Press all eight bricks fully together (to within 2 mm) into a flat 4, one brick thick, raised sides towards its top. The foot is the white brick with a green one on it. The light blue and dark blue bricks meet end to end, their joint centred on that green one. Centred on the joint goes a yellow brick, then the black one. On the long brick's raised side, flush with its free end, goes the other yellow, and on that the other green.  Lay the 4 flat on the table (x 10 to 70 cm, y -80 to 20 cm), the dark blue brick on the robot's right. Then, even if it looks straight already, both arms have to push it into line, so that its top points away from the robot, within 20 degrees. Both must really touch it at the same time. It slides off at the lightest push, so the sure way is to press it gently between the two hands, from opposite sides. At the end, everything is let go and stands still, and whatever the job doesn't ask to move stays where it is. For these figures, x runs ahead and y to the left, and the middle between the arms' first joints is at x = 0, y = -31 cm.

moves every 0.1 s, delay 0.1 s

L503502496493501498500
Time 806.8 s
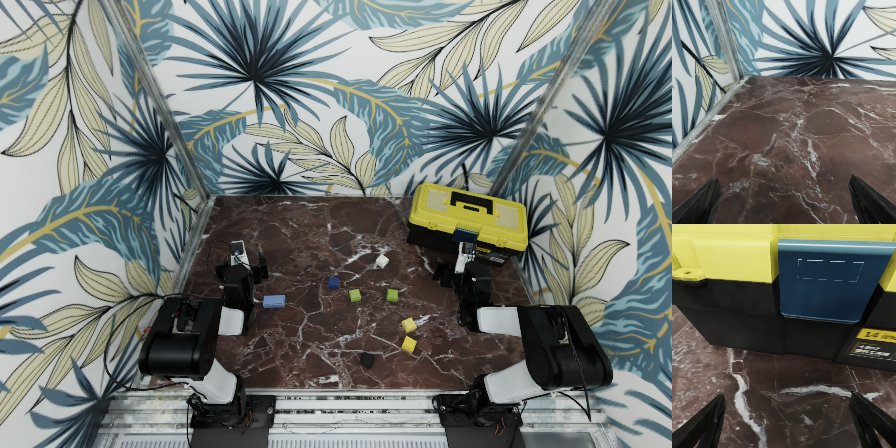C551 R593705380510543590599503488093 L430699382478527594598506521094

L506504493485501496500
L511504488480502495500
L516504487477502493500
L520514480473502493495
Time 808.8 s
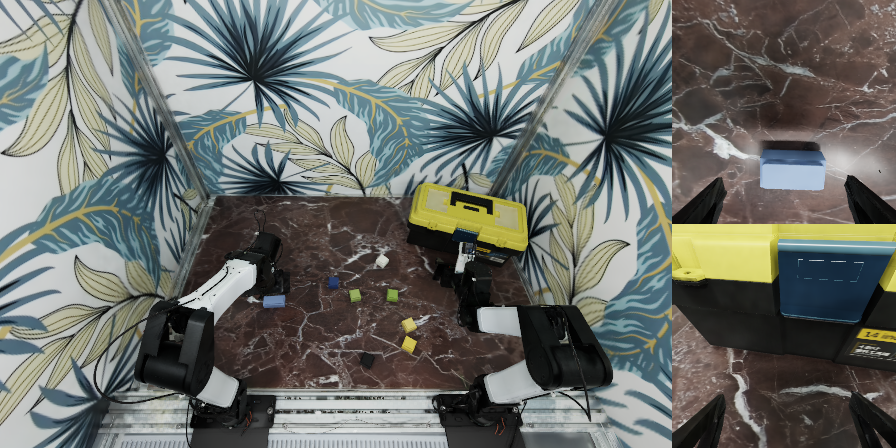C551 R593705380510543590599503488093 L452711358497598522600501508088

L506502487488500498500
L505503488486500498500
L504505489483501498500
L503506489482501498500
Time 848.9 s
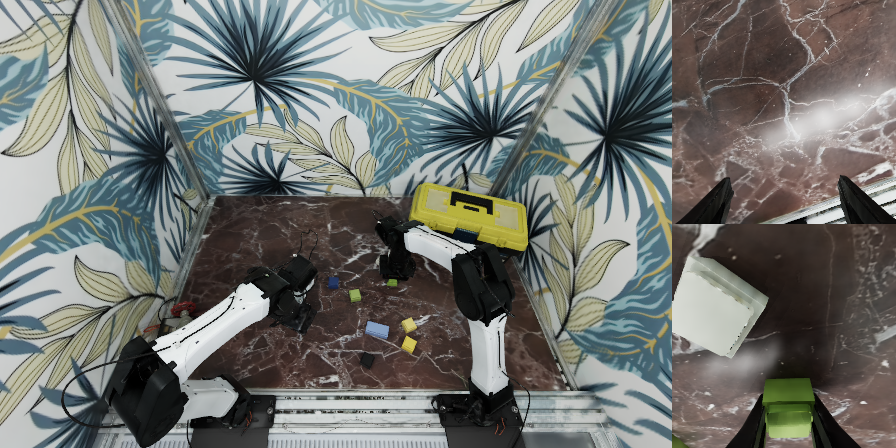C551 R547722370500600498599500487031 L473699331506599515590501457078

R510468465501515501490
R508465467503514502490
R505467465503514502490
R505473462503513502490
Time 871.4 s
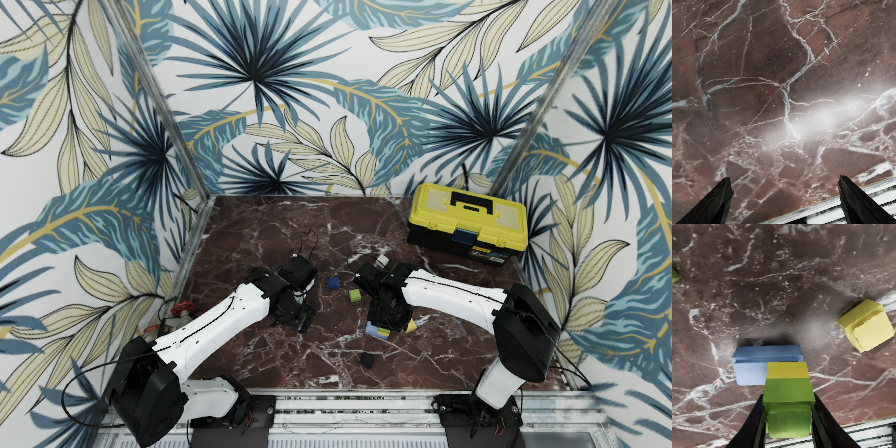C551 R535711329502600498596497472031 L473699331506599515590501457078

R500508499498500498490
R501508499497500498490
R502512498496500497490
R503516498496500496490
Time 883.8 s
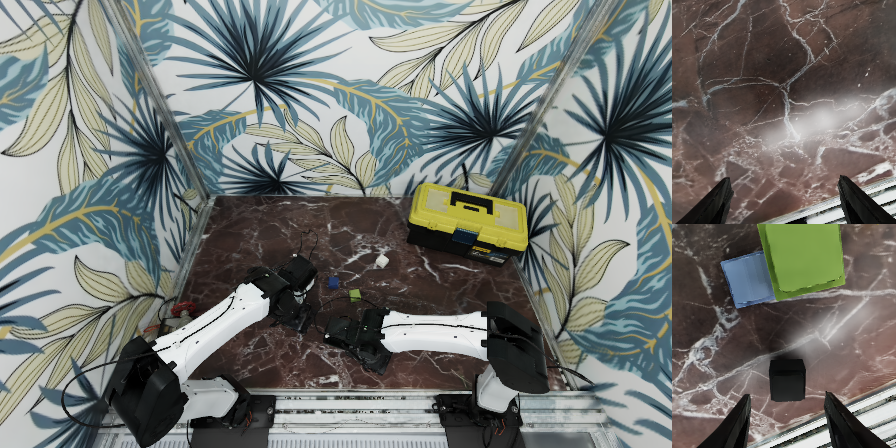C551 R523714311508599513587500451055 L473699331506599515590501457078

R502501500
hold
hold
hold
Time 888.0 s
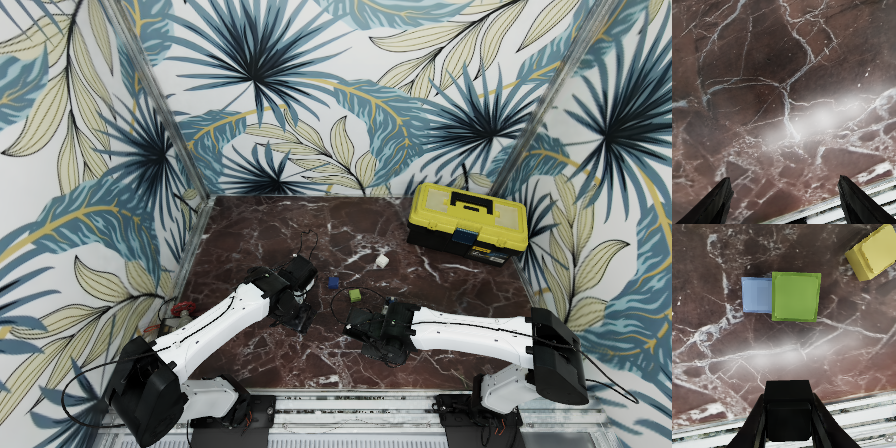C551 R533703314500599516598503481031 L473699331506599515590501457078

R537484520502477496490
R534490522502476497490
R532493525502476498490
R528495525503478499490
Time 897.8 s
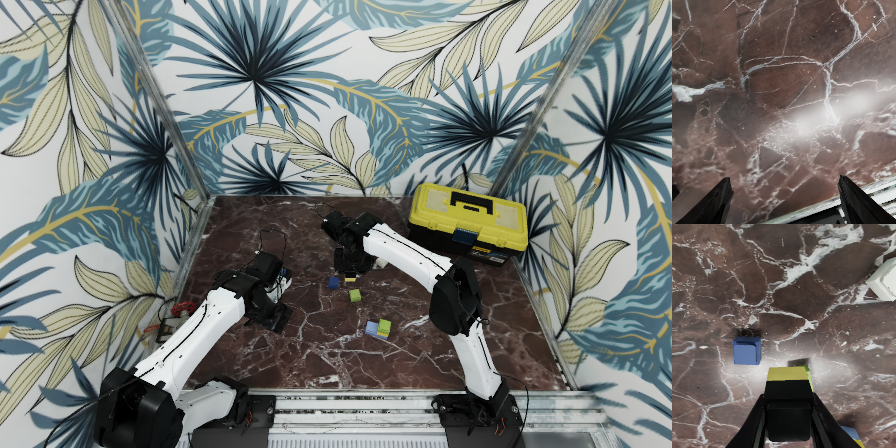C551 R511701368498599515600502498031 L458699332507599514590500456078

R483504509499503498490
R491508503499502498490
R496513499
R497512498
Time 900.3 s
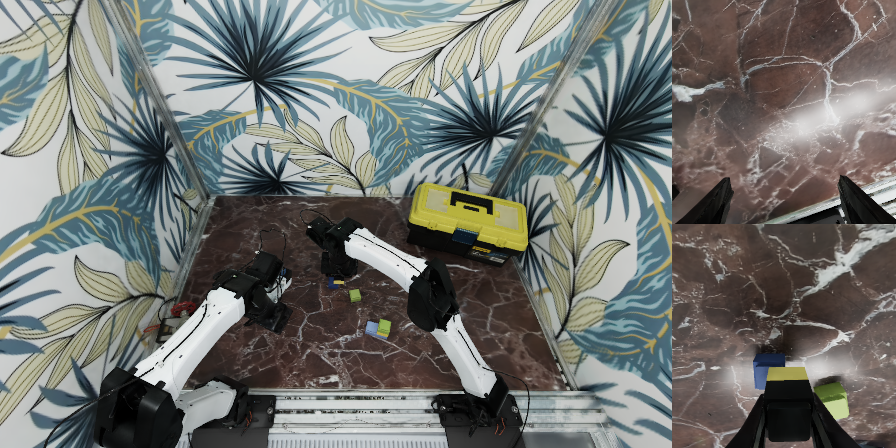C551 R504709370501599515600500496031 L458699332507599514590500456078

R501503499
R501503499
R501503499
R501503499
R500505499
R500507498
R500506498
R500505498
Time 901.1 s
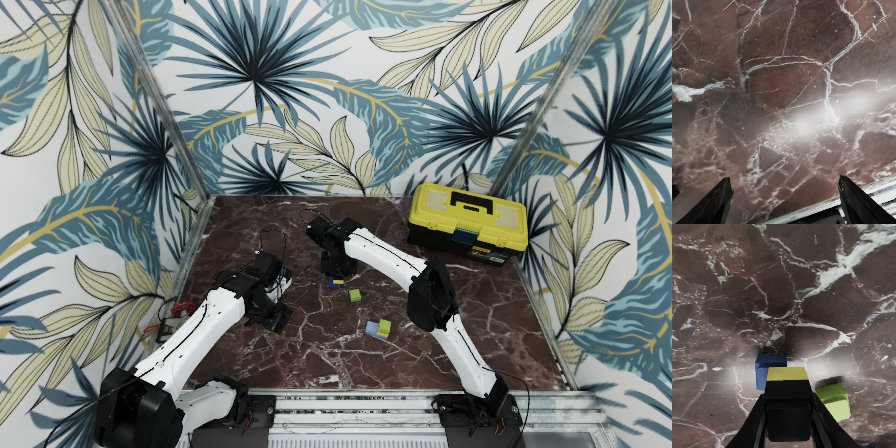C551 R503710370500599515600500496031 L458699332507599514590500456078

R501505497
R501505497
R501504497
R501503497
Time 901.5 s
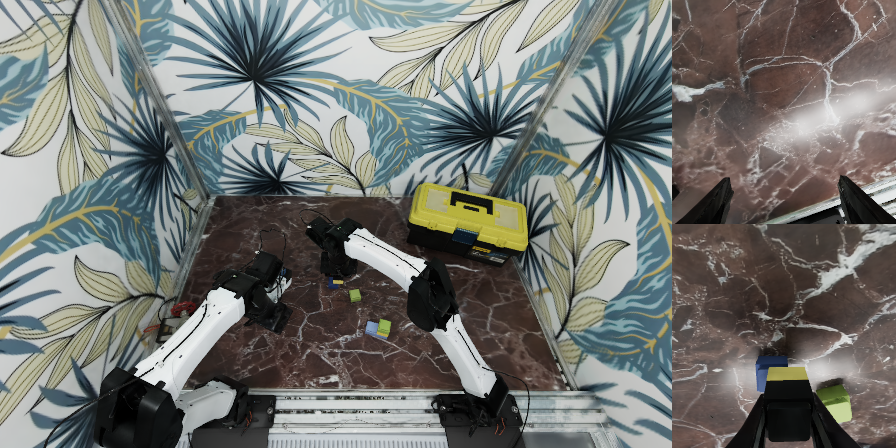C551 R503710370500599515600500496031 L458699332507599514590500456078

R501503497
R501502498
hold
hold
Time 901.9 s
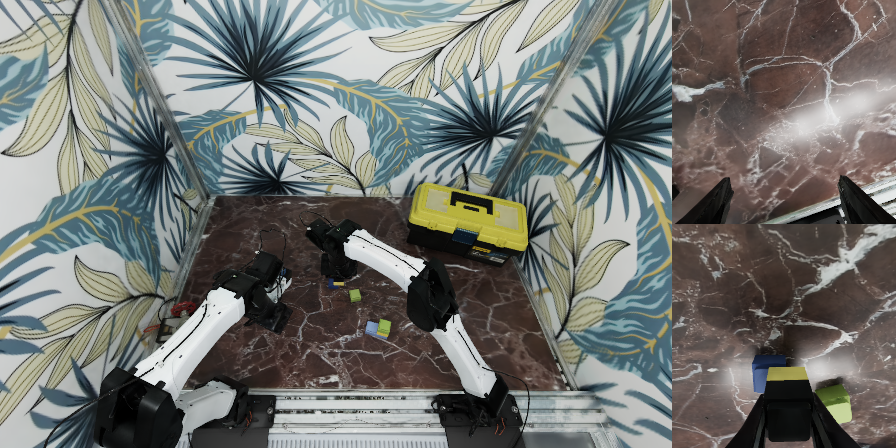C551 R504711369501599514600499496031 L458699332507599514590500456078

hold
R500502500499500499490
R500506500
R500508500498500498490
R500508500
R501511499498500498490
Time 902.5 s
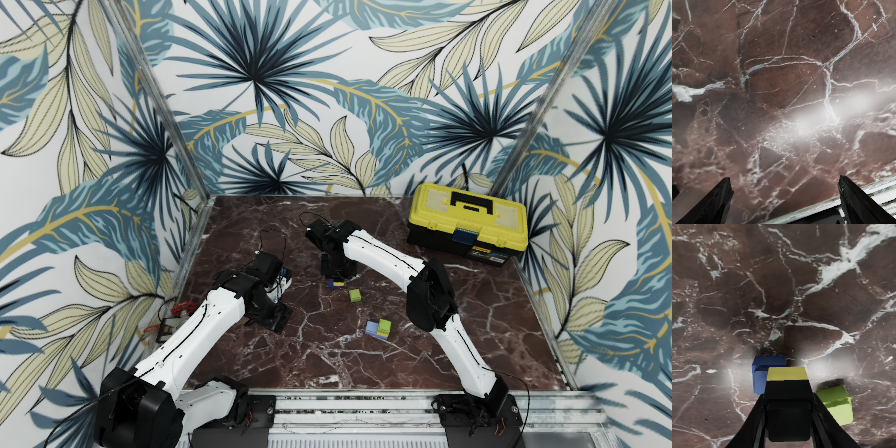C551 R504712369502599513600499496031 L458699332507599514590500456078

R502514499497500497490
R502514498497500497490
R502515499497500497490
R502513499497500498490
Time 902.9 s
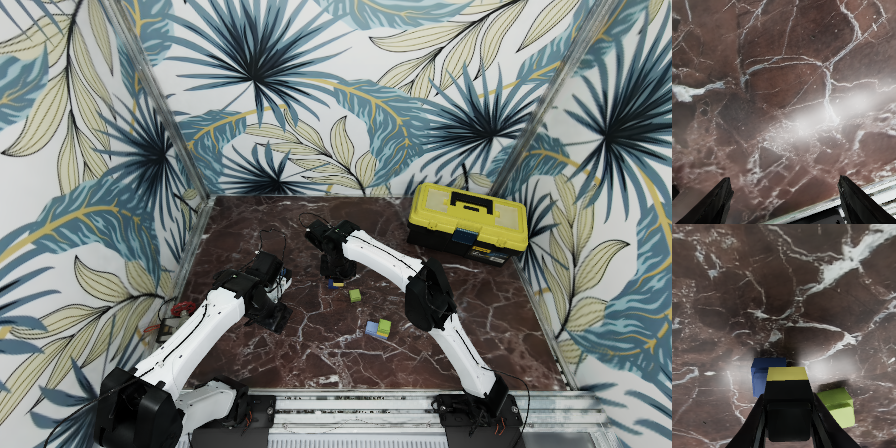C551 R504713369502599513600498496031 L458699332507599514590500456078

R501513499497500498490
R501513499497500498490
R501508500498500499490
R500502500499500500490
R501502500
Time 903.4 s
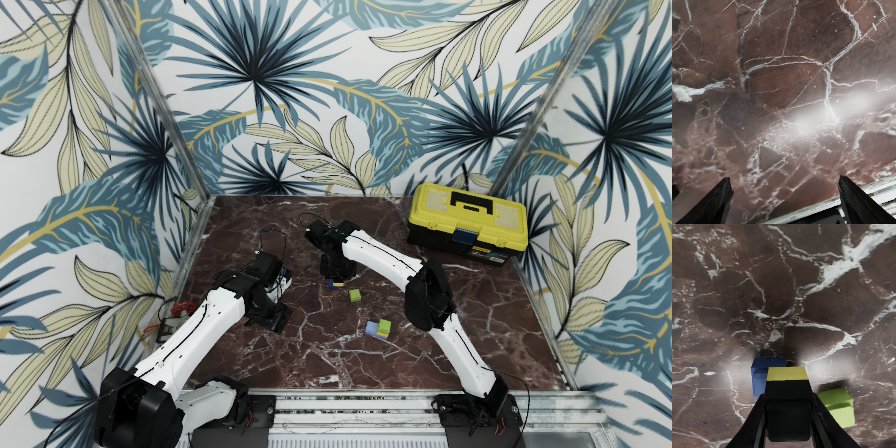C551 R504713369502599513600498496031 L458699332507599514590500456078

R501503499
R501503499
R501503499
R501503499
R501503499
R501503499
R501502499
R501502499
R501502500
R500502500
R500502500
R500502500
R500496500500500501490
R500489500501500502490
R502480495501503502490
R504471491501506502490
R510465480501508502490
R516459468502508502490
R514458469503507502490
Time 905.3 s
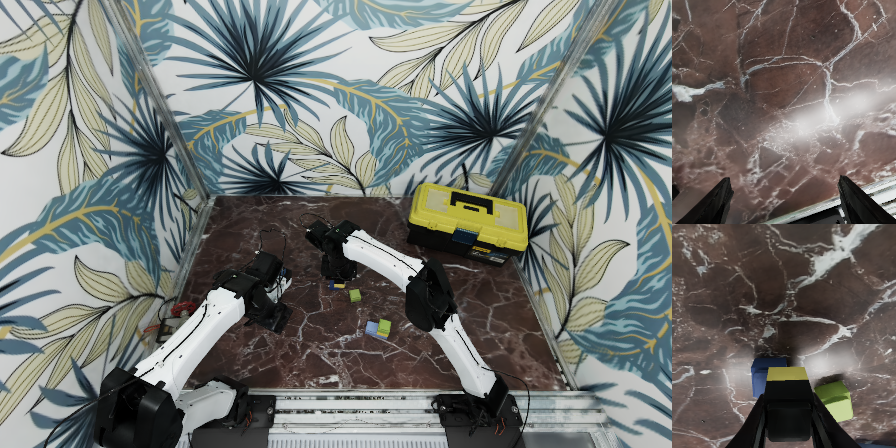C551 R506712366504599511600497491031 L458699332507599514590500456078

R511457468505507504490
R511462470506507505490
R515469469505507504490
R514470469506508505490
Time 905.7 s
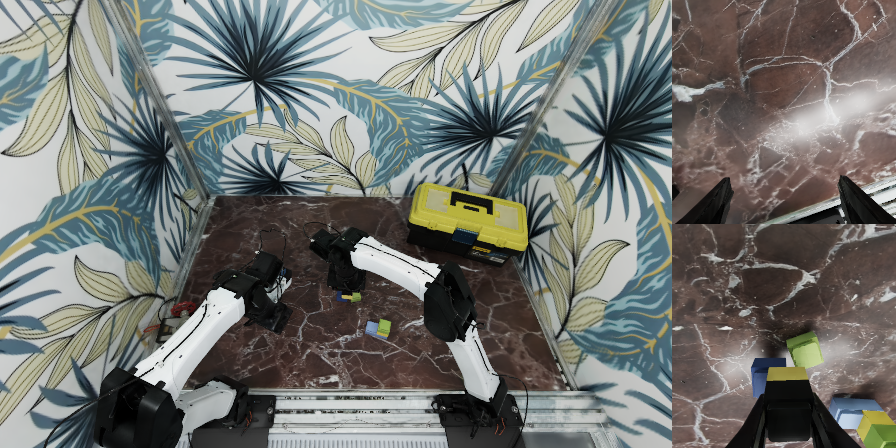C551 R512706352507599508599494485031 L458699332507599514590500456078

R512471469507508506490
R512474471507508505490
R512475470507508505490
R513478470507509505490
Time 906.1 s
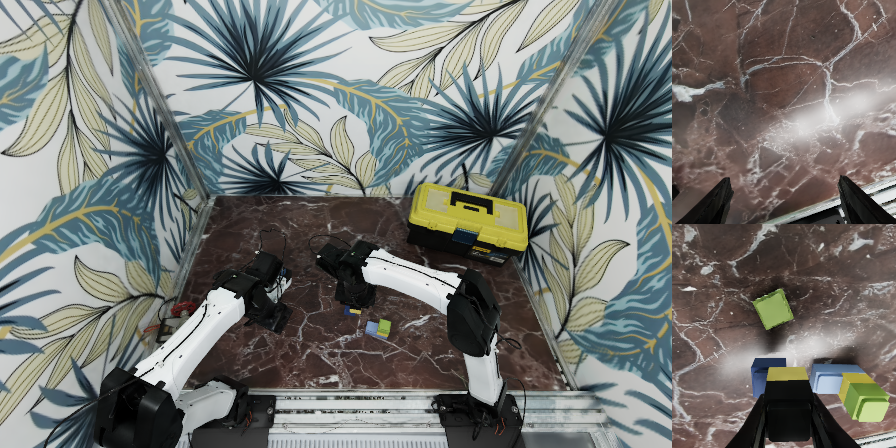C551 R516703341507599508598495479031 L458699332507599514590500456078

R513480474507508505490
R509489484507506505490
R505498493507504505490
R502498500507503504490
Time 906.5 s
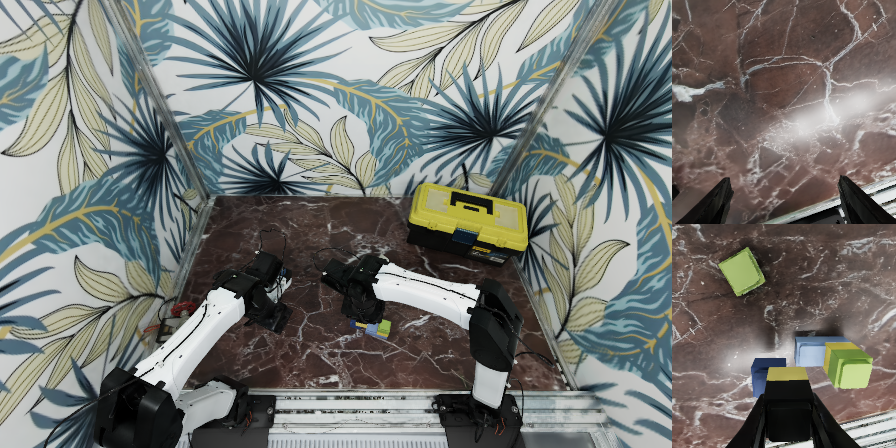C551 R520704333507599508596495473031 L458699332507599514590500456078

R500498503507502504490
R499496506507501505490
R500494505507500504490
R502494505506500504490
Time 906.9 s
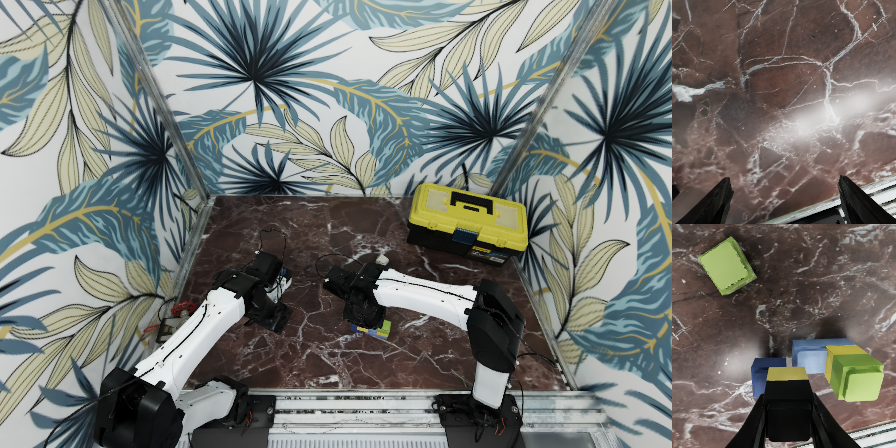C551 R521709332507599508596495472031 L458699332507599514590500456078

R501492507507500504490
R502492507506500504490
R503491507506500504490
R503491508506500504490
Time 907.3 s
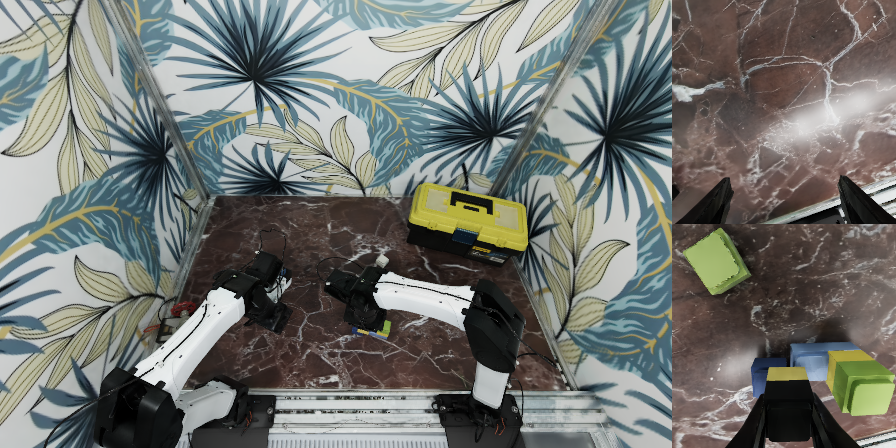C551 R521712332507599509596496472031 L458699332507599514590500456078

R503490507506500503490
R505491508506500503490
R506493508505500502490
R506493508505500502490
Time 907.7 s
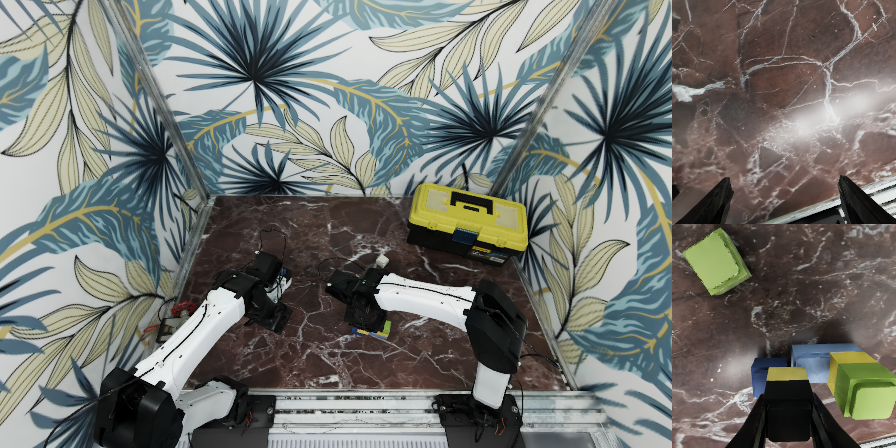C551 R522712332505599510596498472031 L458699332507599514590500456078

R505493507505500501490
R505493506505499501490
R505493506505499501490
R505493506504499501490
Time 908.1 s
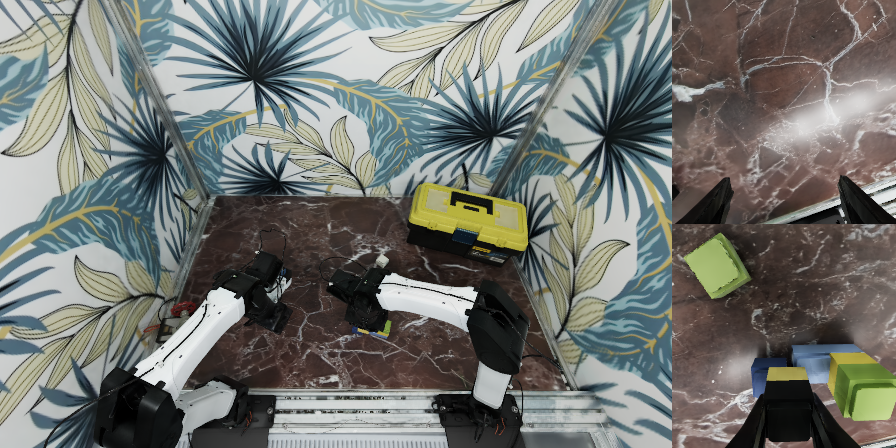C551 R522712332504599510596499471031 L458699332507599514590500456078

R504493506504499501490
R504493506504499500490
R503493504503499500490
R500493502
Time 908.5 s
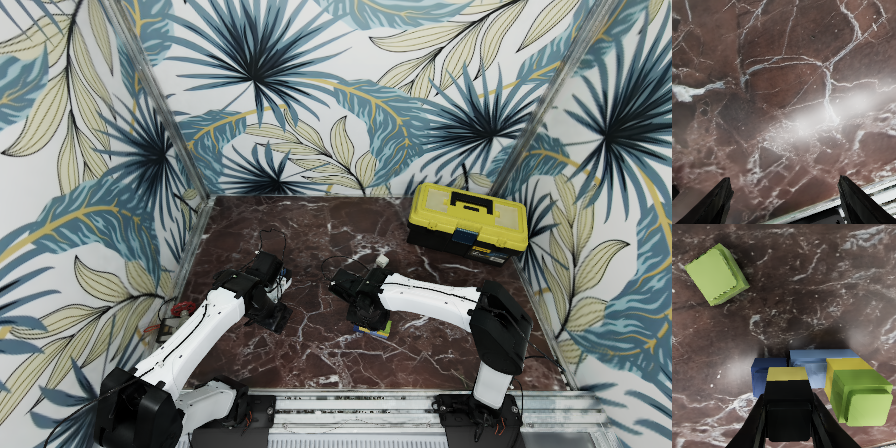C551 R523712334505599513596499472031 L458699332507599514590500456078

R499494501
R499495500
R499497500
R499498499
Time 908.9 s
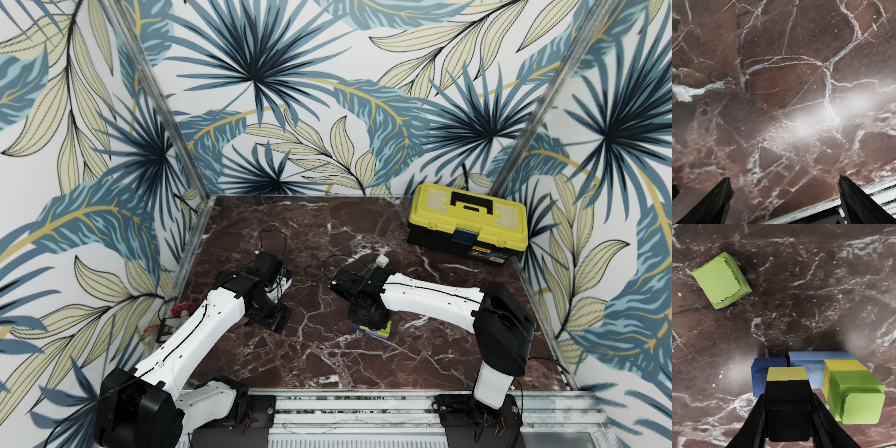C551 R523710334504599514596500472031 L458699332507599514590500456078

hold
hold
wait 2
R498499500
R498499500
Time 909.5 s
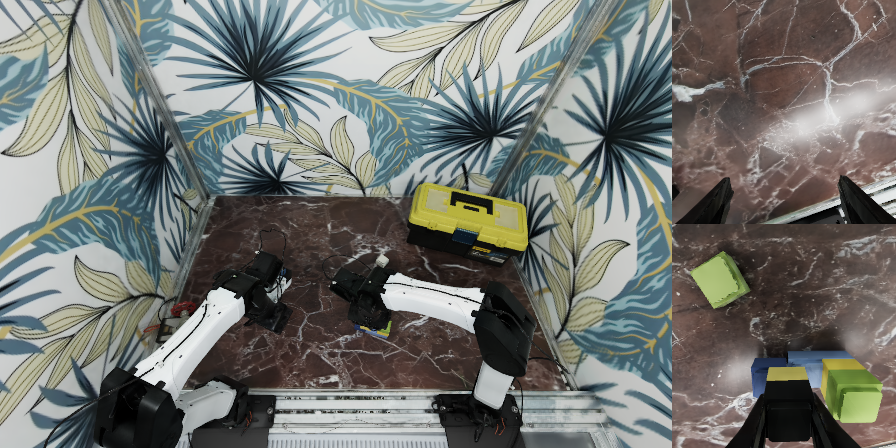C551 R523710334504599514596499472031 L458699332507599514590500456078

R498499500
R498499500
R498499501
hold
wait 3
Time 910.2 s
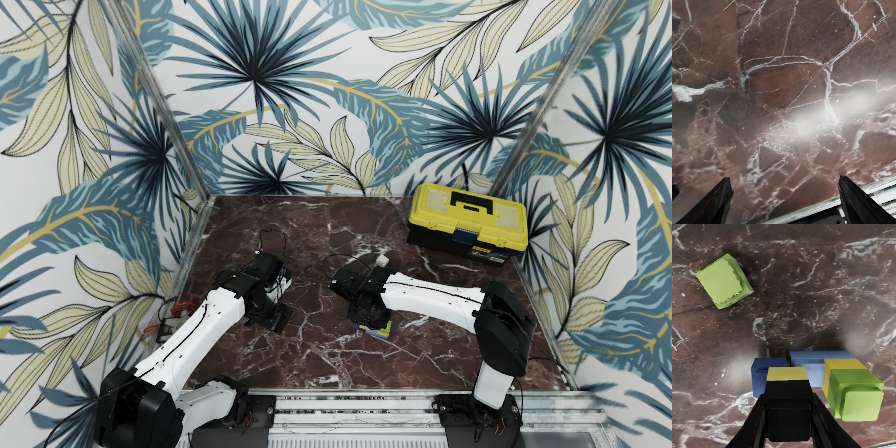C551 R523710334504599514596500472031 L458699332507599514590500456078

R502503499499501499490
R504505500
R505506500
R504506500
R504506499
R503506499
R504506499
R503506499
R503506499
R502504499
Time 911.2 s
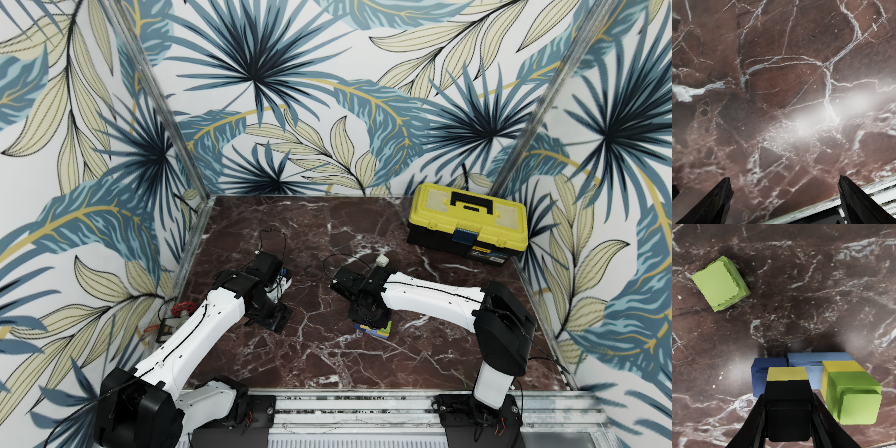C551 R524710334504599514596500472031 L458699332507599514590500456078

R501503499
R501502499
hold
hold
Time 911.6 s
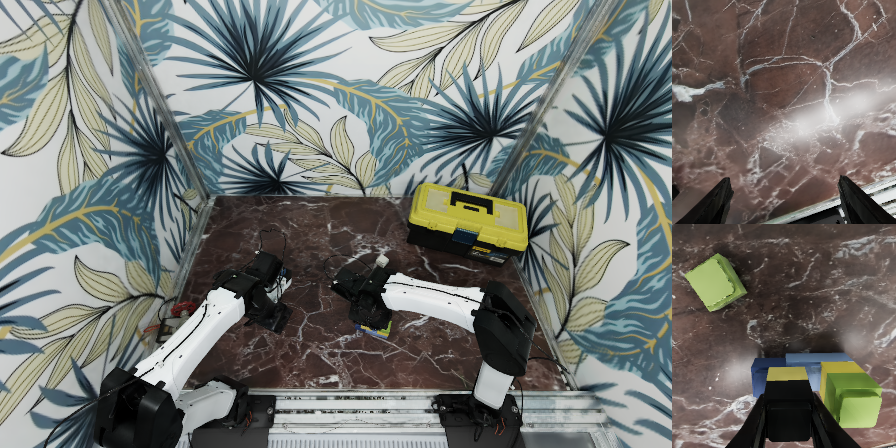C551 R524711334505599513596499472031 L458699332507599514590500456078

hold
hold
R500500501
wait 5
R500503501499501498490
R501507500
R501508500498501497490
R501508500498500497490
R501511499498500496490
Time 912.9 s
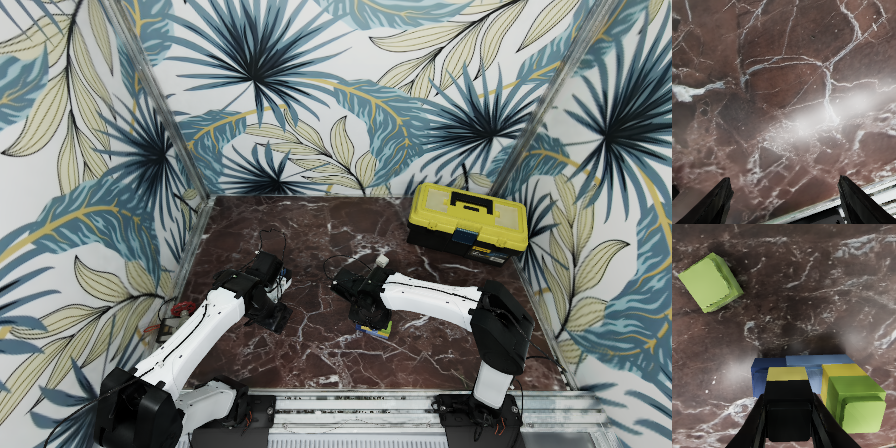C551 R524712334506599513596498471031 L458699332507599514590500456078

R502514498497500495490
R503513498497501496490
R503512498498501496490
R503514498497500496490
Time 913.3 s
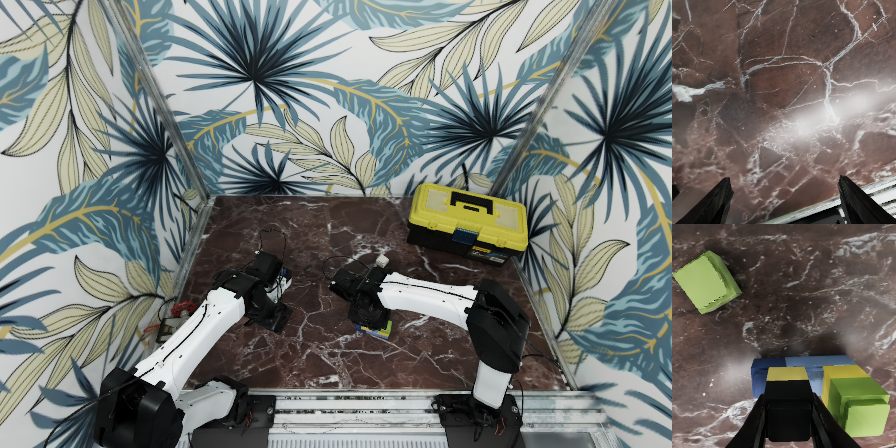C551 R524713334507599512596497471031 L458699332507599514590500456078

R503513498497500496490
R503513498498500496490
R502508499499501498490
R501502500500501500490
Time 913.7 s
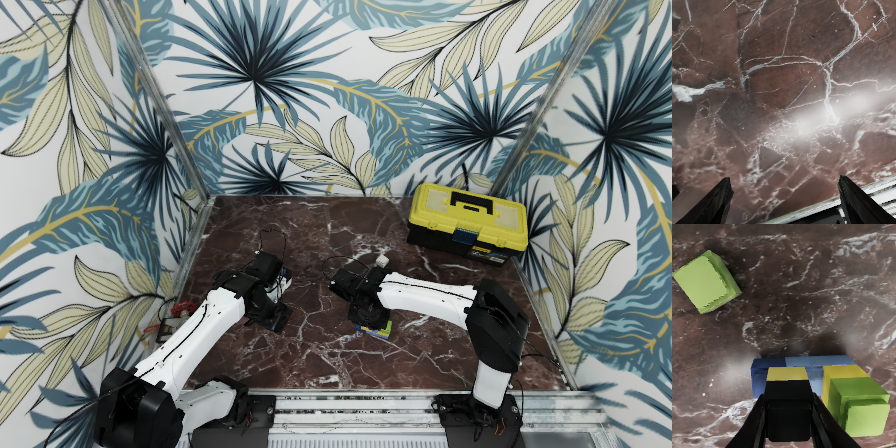C551 R524713334507599512596496471031 L458699332507599514590500456078

R501502500
R501503500
R501503499
R501503499
R501503499
R501503500
R501503500
R501503499
R501502499
R501503499
R501502499
R501502499
R501502499
R501496500501500501490
R500489500501500502490
R498478503501493502490
R496467507501486502490
R490457521501480502490
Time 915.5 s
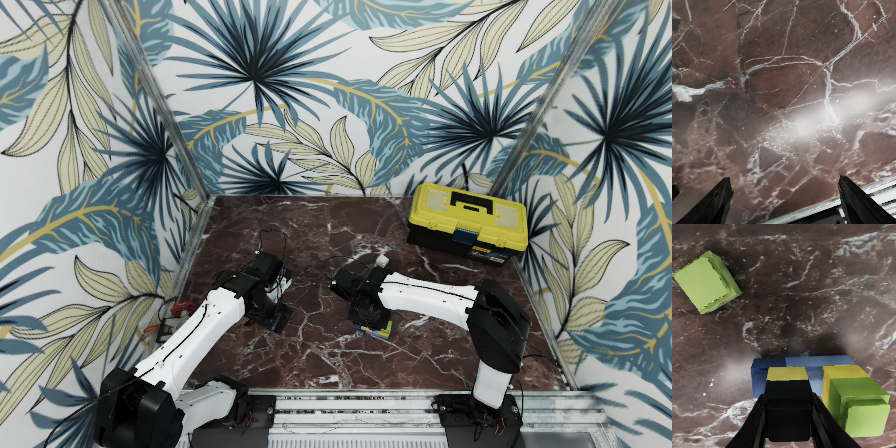C551 R525712334507599511596496474031 L458699332507599514590500456078

R482449534502476502490
R479457541502475502490
R482474539501475498490
R488488529498477496490
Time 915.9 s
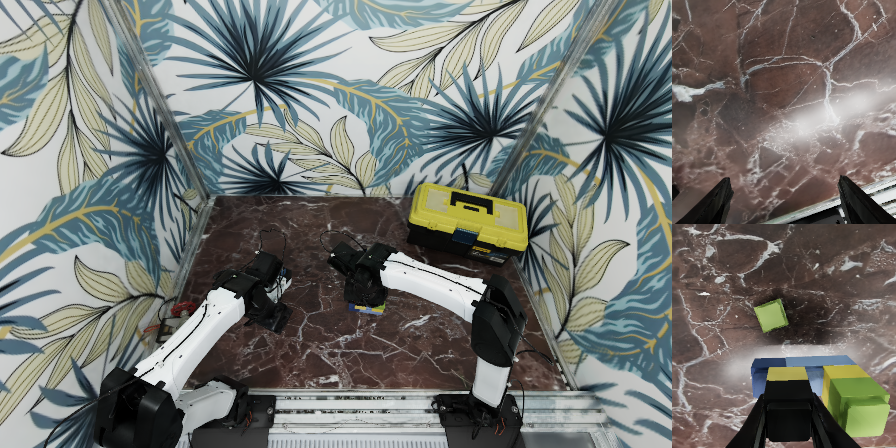C551 R518699348500599516600502491031 L458699332507599514590500456078

R489493525498476496490
R488491523499476498490
R489490518500479499490
R493496511500485500490
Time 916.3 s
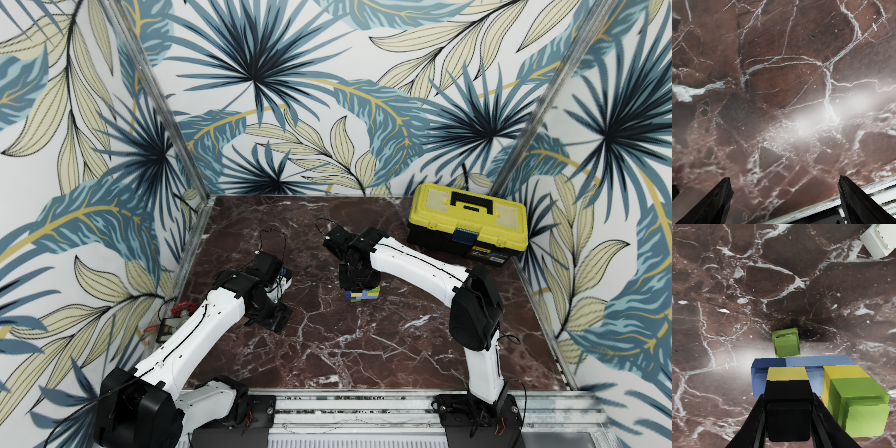C551 R516700355500599514600498507031 L458699332507599514590500456078

R497502504500490500490
R497502502500493501490
R498505502500495501490
R497504503501496501490
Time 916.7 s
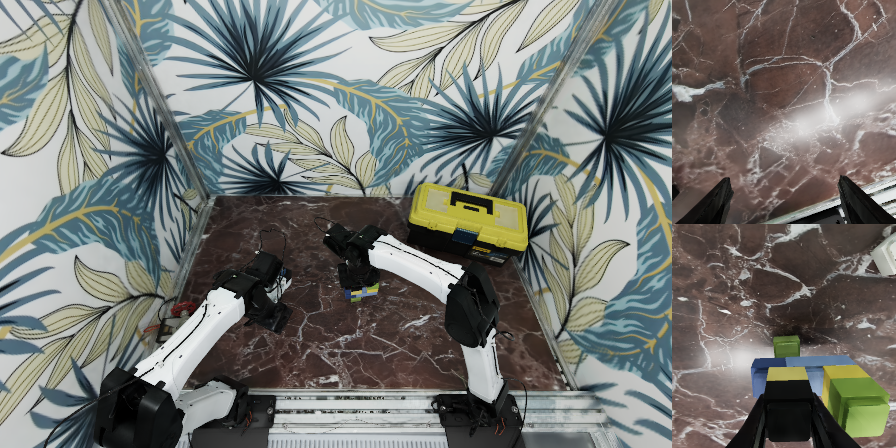C551 R516702357501599513599497515031 L458699332507599514590500456078

R497503504501497501490
R497503504502497502490
R497503505502497502490
R498502505501497501490
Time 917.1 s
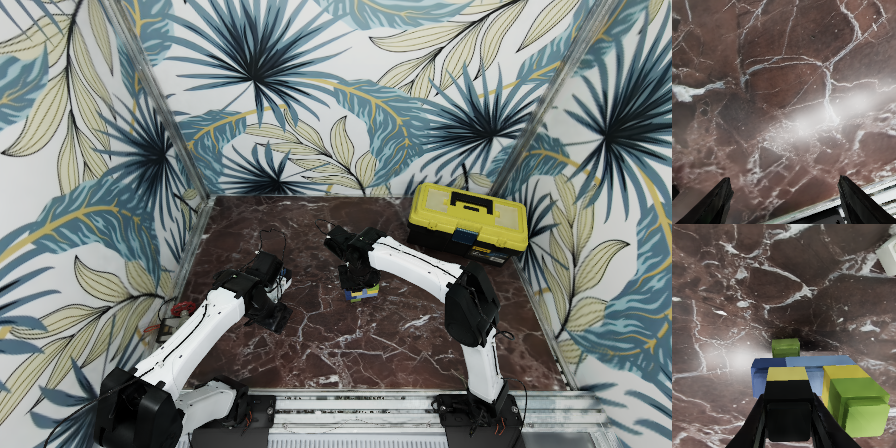C551 R517705357501599513599497515031 L458699332507599514590500456078

R497498506502497502490
R496498506502497502490
R496498505502497502490
R496496504501497502490
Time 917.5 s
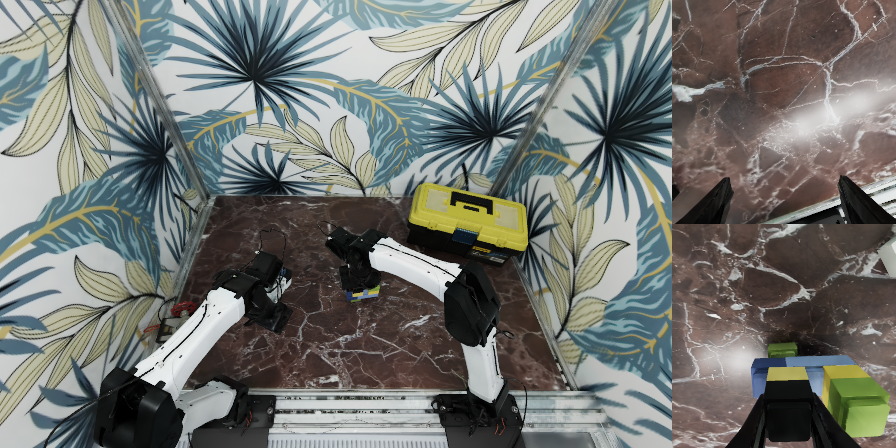C551 R517706358501599513599497515031 L458699332507599514590500456078

R496495503501497501490
R496495502501497501490
R496495502501497501490
R496495502501497501490
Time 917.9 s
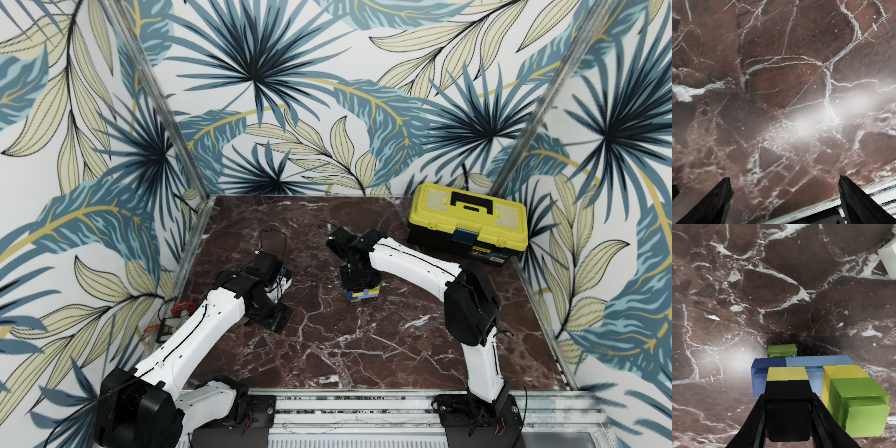C551 R517706358500599513599497515031 L458699332507599514590500456078

R496495502501497501490
R496495502
R496495502
R497496502
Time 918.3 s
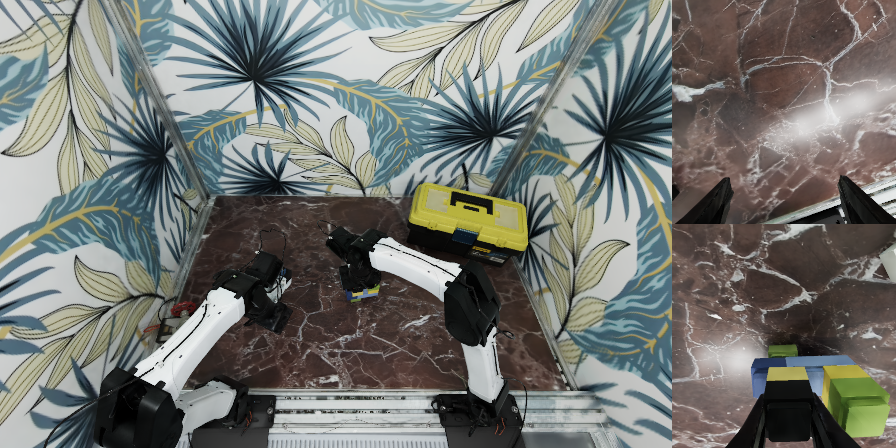C551 R517706358500599514598498518031 L458699332507599514590500456078

R499498501
hold
hold
hold
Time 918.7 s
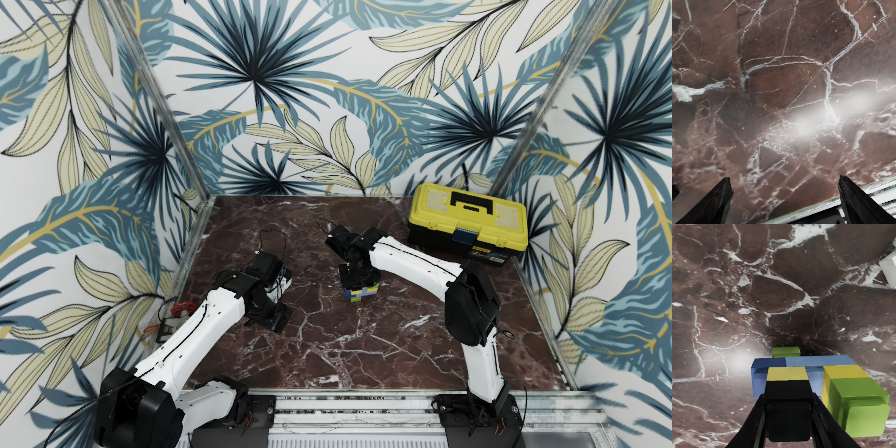C551 R516705359499599514598498518031 L458699332507599514590500456078

hold
R500502500
R500504501
R500504501
R501503500
R501502499
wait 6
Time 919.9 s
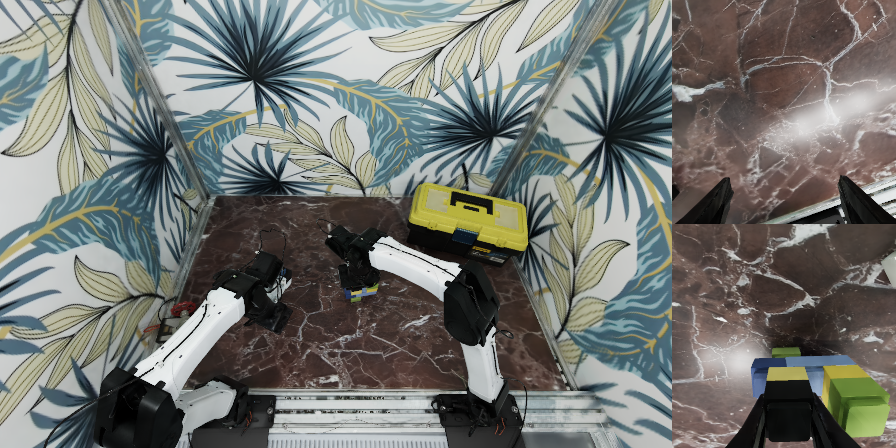C551 R516706359499599514598498518031 L458699332507599514590500456078

hold
hold
hold
hold
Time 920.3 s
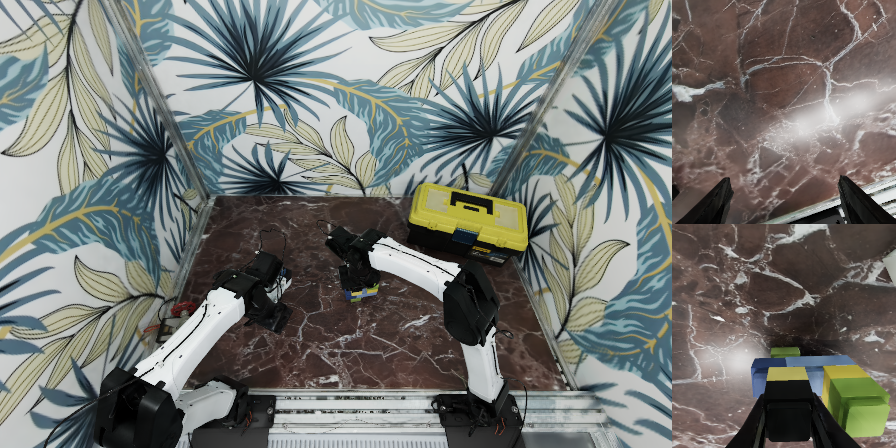C551 R516706359499599514598498518031 L458699332507599514590500456078

R500498501
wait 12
R499499500
R499499501
R499502500499500499490
R499505500
R500508499
R501513498497500497490
R502517497496500496490
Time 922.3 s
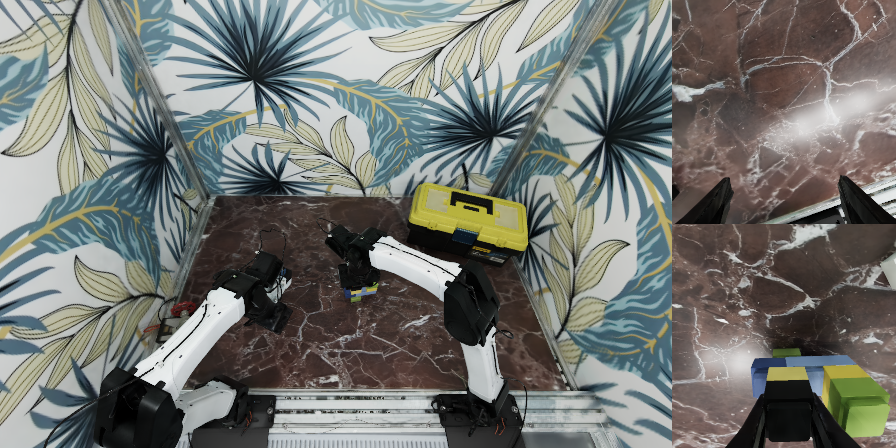C551 R516705359499599514598499518031 L458699332507599514590500456078

R503521497496500496490
R502519497496500496490
R503516497497500497490
R503517496497500496490
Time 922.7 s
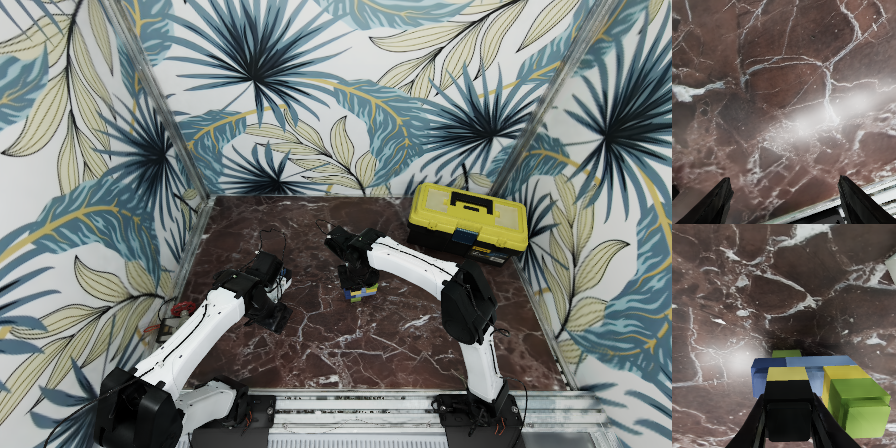C551 R516707359500599513598498518031 L458699332507599514590500456078

R503517497497500496490
R503517496496500496490
R503512497497500497490
R502506498499500499490
R502506498
R502506498
R502506497
R502506497
R502506497
R502507497
R502506497
R502506497
R502506497
R502506498
R503506498
R502506498
R502506498
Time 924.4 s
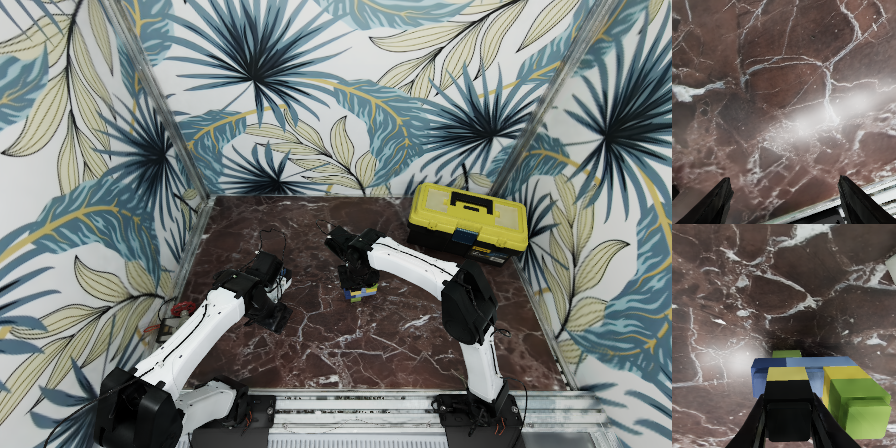C551 R516707359499599514598498518031 L458699332507599514590500456078

R502506498
R502505498
R502498498500500500490
R501490499501500501490
R500489499
R500488500502500502490
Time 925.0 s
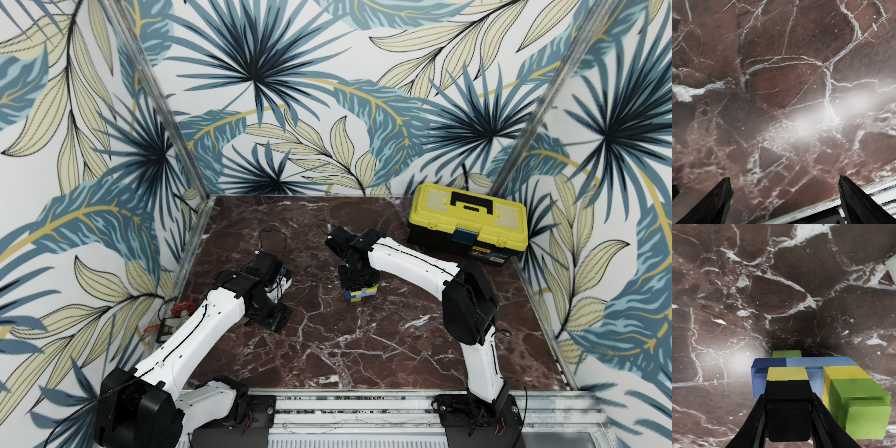C551 R516707359499599514598498518031 L458699332507599514590500456078

R501490500501500501490
R501492500
R501492500
R501492500
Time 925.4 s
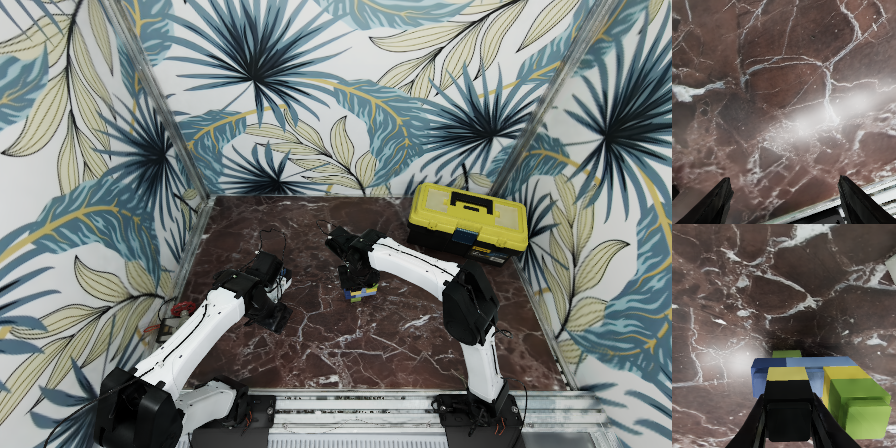C551 R516707359499599514598499518031 L458699332507599514590500456078

R501492500
R501492500
R501492500
R500492500
R500492500
R500493500
R500493500
R498493502
R497493503
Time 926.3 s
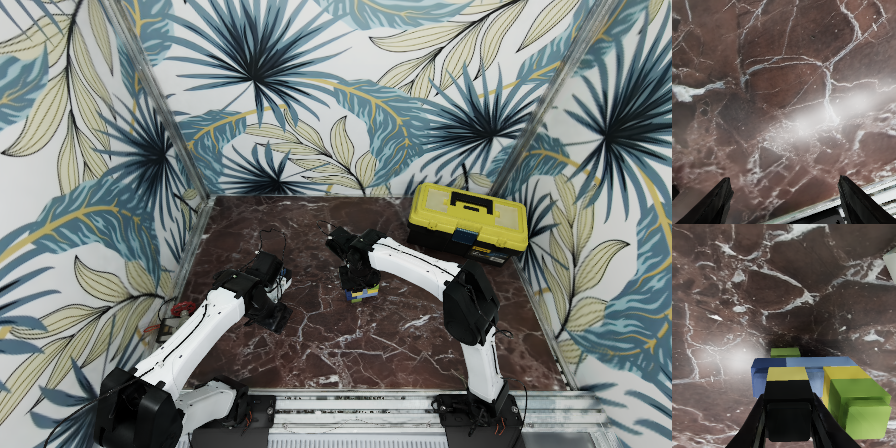C551 R517706358500599513598498518031 L458699332507599514590500456078

R497495503
R497497503
R497498502
R498498502
R498498502
R498498502
R498498502
R498498502
R498498502
R499499501
